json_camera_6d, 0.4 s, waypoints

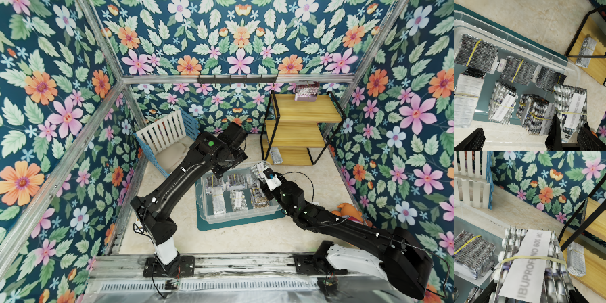R 169 110 809, -35 -50 79, 85 -53 3, 56. L 13 49 724, 18 23 96, 81 -59 -1, 87. Camera 885, 0 -63 -77
{"right": {"position": [0.169, 0.110, 0.809], "rotation": [-0.405, -0.682, -0.609, 0.845, -0.533, 0.035], "gripper": 0.056}, "left": {"position": [0.013, 0.049, 0.724], "rotation": [-0.564, -0.771, 0.296, 0.805, -0.593, -0.011], "gripper": 0.087}}

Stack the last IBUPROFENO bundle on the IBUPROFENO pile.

{"right": {"position": [0.119, 0.104, 0.774], "rotation": [-0.419, -0.586, -0.694, 0.830, -0.558, -0.030], "gripper": 0.042}, "left": {"position": [0.017, 0.050, 0.732], "rotation": [-0.560, -0.747, 0.358, 0.785, -0.616, -0.057], "gripper": 0.087}}
